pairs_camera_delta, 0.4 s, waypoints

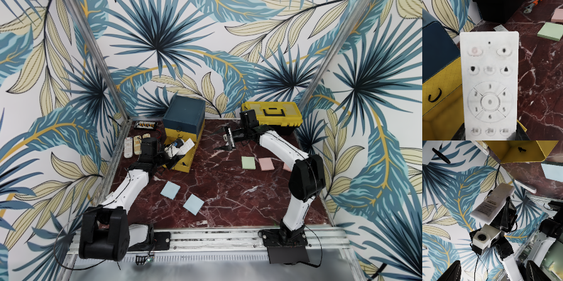R 15 5 806, -96 24 14, 25 97 4, 63. L -147 58 842, 58 -18 79, 58 77 -25, 40. Camera 901, 5 -60 -80

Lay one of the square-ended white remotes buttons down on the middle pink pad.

R: position x=-13 y=+8 z=+4 rotation rx=-3.3 ry=-0.9 rz=-1.0 grip=-1 | L: position x=+56 y=-20 z=+1 rotation rx=+22.8 ry=+11.1 rz=+18.9 grip=-40
